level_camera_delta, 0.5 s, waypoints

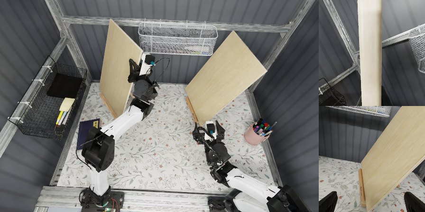R 232 742 404, -1 1 100, 99 -16 1, 91. L -118 530 607, -47 -27 84, 74 40 54, 9. Camera 953, 0 82 57, 100 -1 0

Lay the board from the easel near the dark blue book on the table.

R500500500500500500465 L501465496500502500491
